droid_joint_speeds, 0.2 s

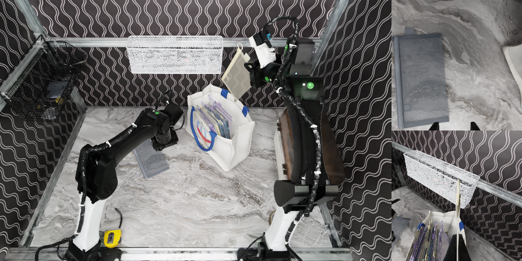R joints 1 106 138 -53 -28 -19, 474 -224 472, 82 47 -31, 53 -83 14, 2. L joints -33 124 113 -66 -11 -55, 415 72 118, 30 4 -95, 38 -92 7, 40. Camera -129 -55 885, 63 0 -78, 0 -100 0

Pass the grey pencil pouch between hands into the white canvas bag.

[0.01, -0.02, -0.04, 0.02, 0.01, 0.00, 1.00, 0.09, 0.28, 0.45, -0.32, 0.11, -0.03, 0.58]
